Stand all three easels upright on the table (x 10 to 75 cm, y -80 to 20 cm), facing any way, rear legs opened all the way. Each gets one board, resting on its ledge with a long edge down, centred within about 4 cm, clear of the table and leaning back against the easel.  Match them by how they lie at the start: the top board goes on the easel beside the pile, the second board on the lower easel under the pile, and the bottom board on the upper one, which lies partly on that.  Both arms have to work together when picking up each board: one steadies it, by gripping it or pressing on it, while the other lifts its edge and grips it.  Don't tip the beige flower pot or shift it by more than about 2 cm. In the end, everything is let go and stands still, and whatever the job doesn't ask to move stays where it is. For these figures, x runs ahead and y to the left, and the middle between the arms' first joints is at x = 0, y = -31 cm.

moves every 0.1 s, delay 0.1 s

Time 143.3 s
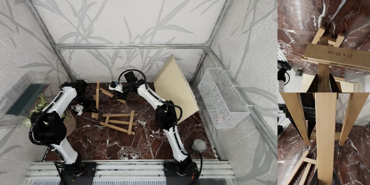C550 R453666378412547490487497599018 L429679358541591495482513597018

R499499498 L495502498499498503490
R499498499 L496502499
R500498499 L498502499
L498502499
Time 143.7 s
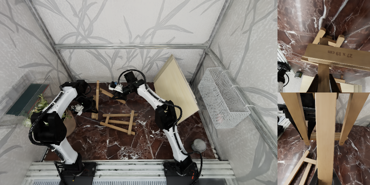C550 R453666378412547489486497599018 L429679358539592495481514597018

L499502500
R500498500
R500497501
R500497501
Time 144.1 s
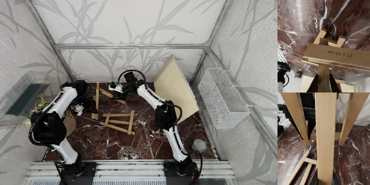C550 R453666377412547489486497599018 L429680357538592494481514597018

R501497501
R501497501
R500497501
R500497501
R500497501
R500497501
R500497501500500501528
R500497501500500501528
R501497500501499501520
R501498500503498501500 L509496501502505493490
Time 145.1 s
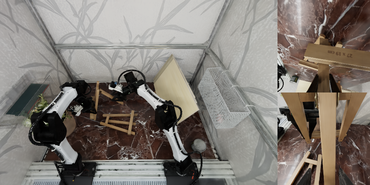C550 R453666377412546489488500599045 L426681358532595495475514596018

R501498500504498501500 L510495500502506492490
R501498500503499501500 L511495500502505492490
R514492502503499500500 L510496500501504493490
R528486504 L509496500501503494490
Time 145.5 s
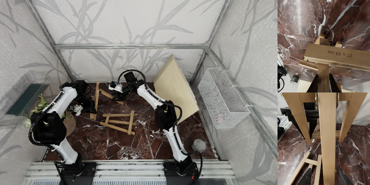C550 R453666377412546489487499599045 L426681358533594495477513596018

R531484503 L506497500501502496490
R538478502501501500500 L507504502498502502490
R540474497501502499500 L508510503496502509490
R537477491500502498500 L508513504495502512490
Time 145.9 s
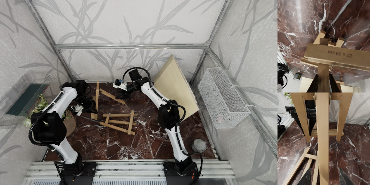C550 R462661380412546491488497599045 L428681358536593494480514597018

R538482485498504497500 L507510516498501515490
R538489481496505495500 L503504528501499516490
R539493480494507495500 L500501537503498516490
R540493481495508494500 L494503538501497514490
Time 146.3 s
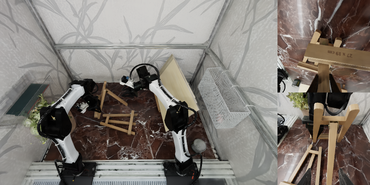C550 R473652376412547495492496600045 L433684364528596491483514598018

R542494482496510494500 L488506536499497512490
R541495483496511493500 L484508533497496510490
R540497481496512493500 L483512525496497507490
R540498481495513493500 L480515518496497504490
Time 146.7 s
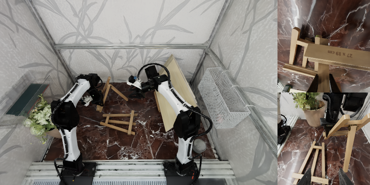C550 R485646369412548501500497600045 L433687377522597493482511598018

R539501481495513493500 L479516513495497503490
R540501481495514493500 L485516513496498502490
R540502480495515494500 L492516514498499502490
R539504479494514494500 L498516512
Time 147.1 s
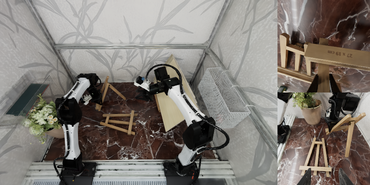C550 R496641362414551511511496599045 L429693383521597490479514597018

R538504480494514494500 L500513511
R534506482494513494500 L500509512
R530510484493512495500 L500506510
R525512487493511495500 L500504509
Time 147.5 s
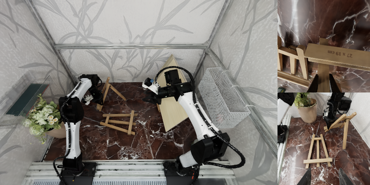C550 R507637355417552522523495597045 L429697386521597488479516596018

R519514491493509495500 L500503507
R516514493493508496500 L500503507
R514515494493507496500 L500504505
R514515495494507496500 L500504506
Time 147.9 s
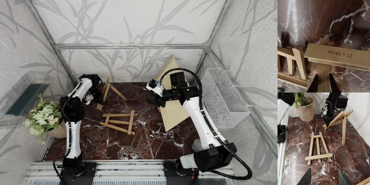C550 R512636352419553527529496596045 L429699388521597489479516596018

R513513495494506496500 L500504506
R513513495495506497500 L500503506
R512513496495506497500 L500503506
R512514495494506497500 L500502506
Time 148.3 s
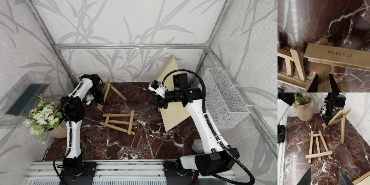C550 R515635350421553529532496595045 L429700388521597488479516596018

R510513497495505497500 L500502505
R508514499494504497500 L500501504
R506515501494503497500 L500501503
R505516502494503497500 L500501503
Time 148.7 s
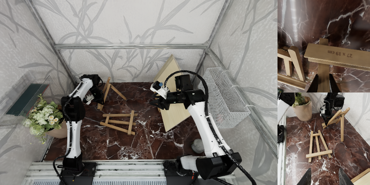C550 R516635348421553531534496594045 L429700389521597489479516596018

R504515502495503497500 L500501503
R504515502495503497500 L500501502
R504513502495503497500
R503509502496502498500 L498500501
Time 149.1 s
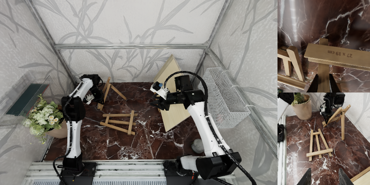C550 R517637348423555531535497594045 L429700390521597489479515597018

R501506502 L498500501
R500504502 L498500501
R500502501
hold
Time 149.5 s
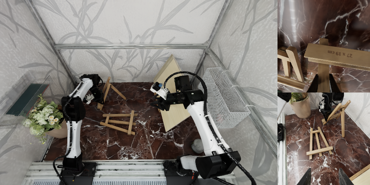C550 R518638349424557530537499593045 L428700390520597490478515597018

hold
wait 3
L500502500
L500505500
L500505500500500500523
